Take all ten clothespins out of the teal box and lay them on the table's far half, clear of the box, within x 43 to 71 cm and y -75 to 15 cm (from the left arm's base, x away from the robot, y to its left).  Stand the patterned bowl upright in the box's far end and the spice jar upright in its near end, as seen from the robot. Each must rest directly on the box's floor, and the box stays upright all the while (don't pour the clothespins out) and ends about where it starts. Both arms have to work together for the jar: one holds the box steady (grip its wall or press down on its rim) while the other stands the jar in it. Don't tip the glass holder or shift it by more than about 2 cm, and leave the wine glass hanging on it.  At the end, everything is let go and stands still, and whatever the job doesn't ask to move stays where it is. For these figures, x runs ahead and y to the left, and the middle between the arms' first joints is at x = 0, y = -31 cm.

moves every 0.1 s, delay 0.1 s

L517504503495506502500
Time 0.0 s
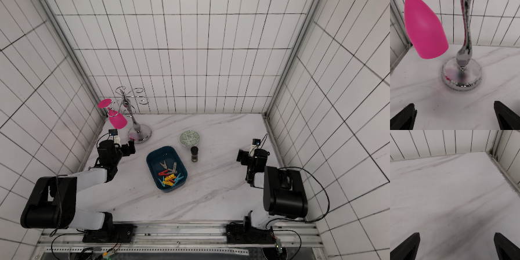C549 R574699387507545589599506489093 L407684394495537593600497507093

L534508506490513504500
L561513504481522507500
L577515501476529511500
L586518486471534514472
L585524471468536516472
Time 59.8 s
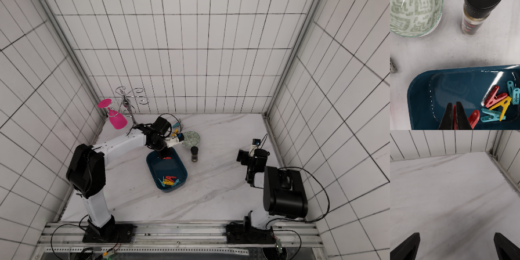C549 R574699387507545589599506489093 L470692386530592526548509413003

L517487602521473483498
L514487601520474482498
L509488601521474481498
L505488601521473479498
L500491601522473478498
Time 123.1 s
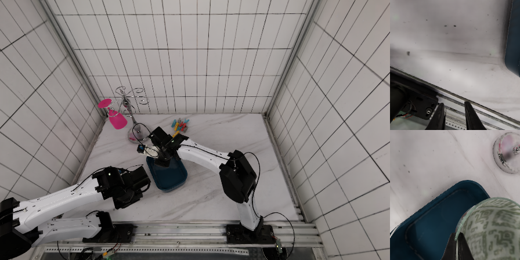C549 R455681365453584527515478596005 L434690319492598517588499547022

R496501501
R498503500
R499503500
R499503500
R499503500
R499503500
R499503500
R500503500
R499503500
R500503500
R494511505502499502495
R488519510504499504495
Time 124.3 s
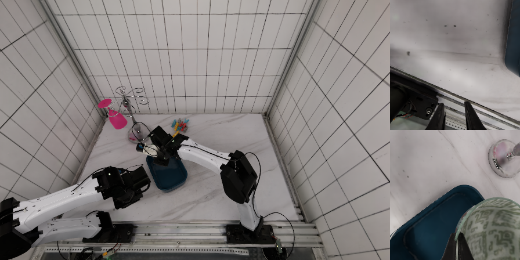C549 R454681366451582528516476596005 L434690319492598517588499547022

R490537509503499503495
R495553505
R501558501499500499495
R502554500499500498495
R501540501
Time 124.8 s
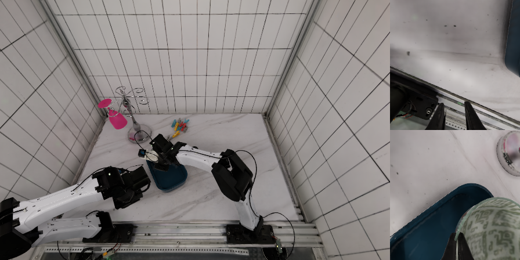C549 R453699366452583527515477596005 L434690319492598517588499547022

R501531501500500500495
R501522500
R502518500
R503514499
R504512499
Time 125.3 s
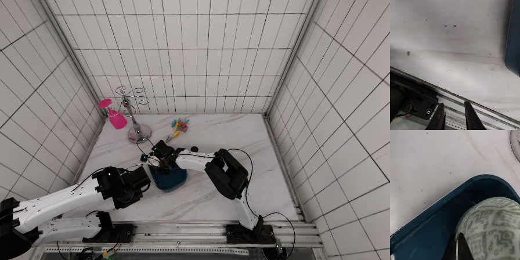C549 R453705366451583528515477596005 L434690319492598517588499547022

R504510499
R504510498
R505511498
R505511498
R505510498
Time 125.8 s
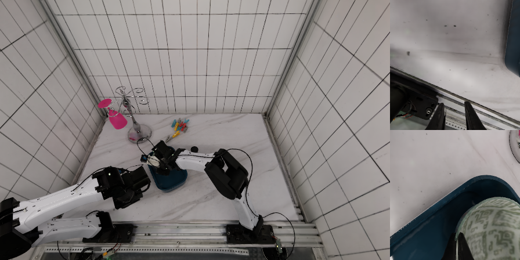C549 R453705366451582528515477596005 L434690319492598517588499547022

R504507499
R502502500
R502502500
R502501500
R502502500
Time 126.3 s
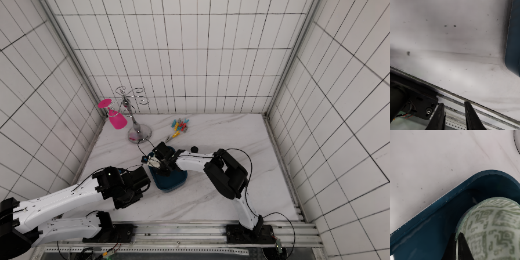C549 R453707366451583528515477596005 L434690319492598517588499547022

R502502500
R502501500
R502501499
R502501499
R501501499
R501502499
R501501499499500499525
R502501499499500499525
R501501499499500499519
R501501499
R501501499
hold
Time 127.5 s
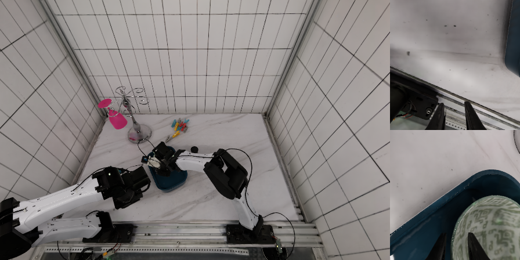C549 R454707366452583528515477596029 L434690319492598517588499547022

R502476500501500500500
R502450501502500502500
R505440504503502505500
R508433508506504509500
R526431520506514514506
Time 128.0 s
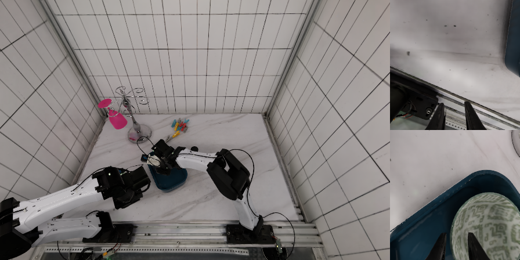C549 R455695366450582530518476595030 L434690319492598517588499547022

R543434532504524516506
R561452538499533517527
R567465540497537517524
R571480536495539518525
R572487533494541518512
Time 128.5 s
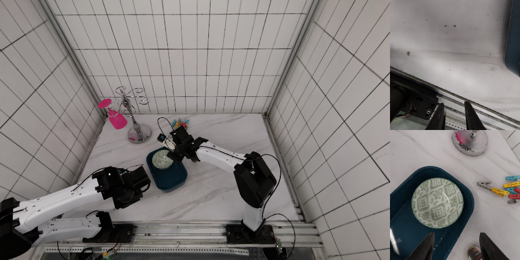C549 R481683380455576547558485580066 L434690319492598517588499547022

R564490527495537517507
R554490523497533516500
R535492515499524513500 L508499511500500498500
R521495510500516510500 L515497522499500496500
R508493506502509507500 L525496546498500492500
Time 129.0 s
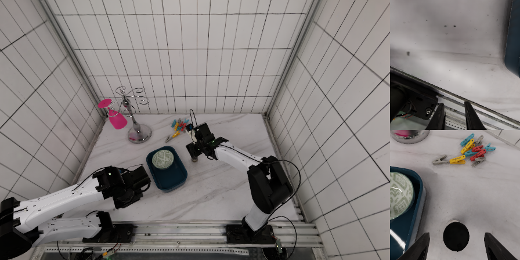C549 R500686386465575555583498555069 L436689323492599515587499549022

R502489504503505506500 L531496564498502488500
R500488504504503505500 L528500577500504486505
R500488503504503504500 L524504581501508485505
R501488503504502503500 L515510573502509487500
R501488503504502503500 L510513565502509489500
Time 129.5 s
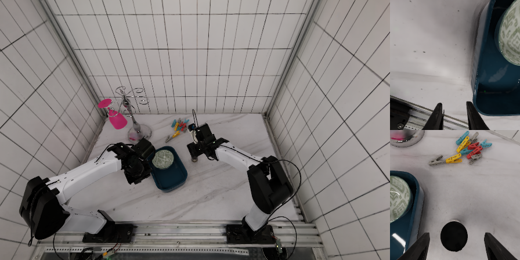C549 R500685386464574556585500553069 L441692351504599511585491553027

R501489503504501502500 L507514544501509493500
R500491502503501502500 L506513528500507495500
R500495502 L506508514500506496500
L505503508501504497500
L504500506501503498500
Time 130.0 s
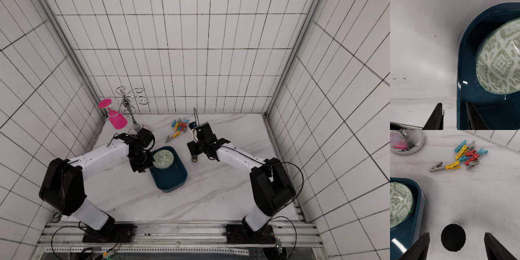C549 R500683387463572559585500552069 L442696358508599508587489548027

L504499506501502498500
L503500505
L503501504
L502501503
L501501503
